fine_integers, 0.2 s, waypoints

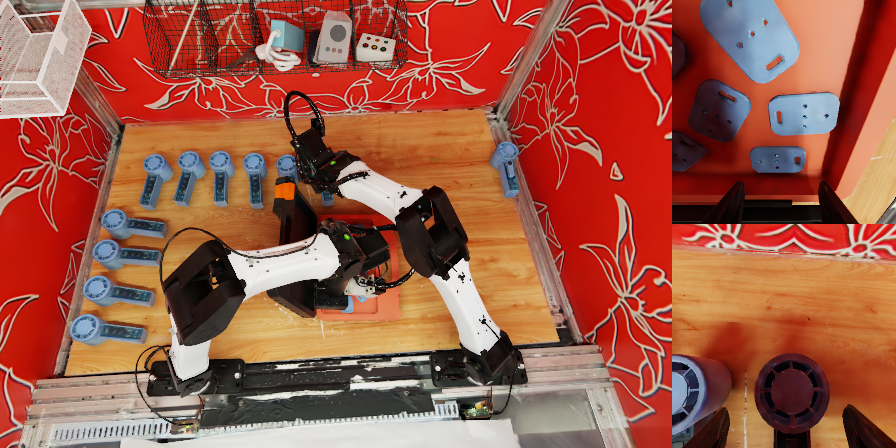R 507 28 77, 70 7 -71, 11 -99 1, 78. L 161 19 43, 0 14 -99, -100 2 0, 52. Camera -103 5 888, 47 -1 -88, -3 -100 0
50675,2785,7706,-28689,-1686,-11877,7780,16070,1926,4283,-21251,21674,1569,5201

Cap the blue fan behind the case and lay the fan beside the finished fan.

51958,2843,6516,-28486,-1415,-12075,7650,16408,1342,2975,-21407,21633,1246,5153
